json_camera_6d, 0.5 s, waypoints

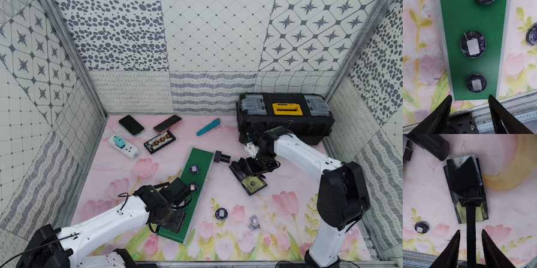R 217 153 892, -3 58 82, 95 -25 21, 34. L -108 302 789, 5 51 86, 94 27 -22, 60. Camera 887, 0 -64 -77
{"right": {"position": [0.217, 0.153, 0.892], "rotation": [-0.323, -0.778, 0.539, 0.946, -0.248, 0.209], "gripper": 0.034}, "left": {"position": [-0.108, 0.302, 0.789], "rotation": [0.341, -0.819, 0.462, 0.939, 0.268, -0.218], "gripper": 0.060}}

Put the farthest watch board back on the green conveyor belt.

{"right": {"position": [0.217, 0.139, 0.874], "rotation": [-0.324, -0.772, 0.547, 0.946, -0.249, 0.209], "gripper": 0.034}, "left": {"position": [-0.047, 0.285, 0.794], "rotation": [0.342, -0.817, 0.465, 0.939, 0.272, -0.213], "gripper": 0.059}}
